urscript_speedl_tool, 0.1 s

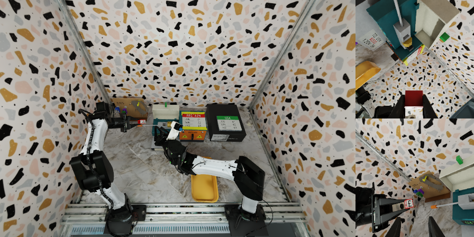R -83 617 432, -47 -3 88, 60 72 34, 36. L -208 650 500, 80 44 41, -3 -65 76, 22. Camera 905, 1 78 63, 100 -2 0

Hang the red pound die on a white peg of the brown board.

speedl(in_tool([0.000, 0.000, 0.000, 0.00, 0.00, 0.00]), a=5) # right
rq_move(159) # right
speedl(in_tool([0.092, -0.011, -0.017, 0.01, 0.34, 0.66]), a=5) # left
rq_move(213) # left
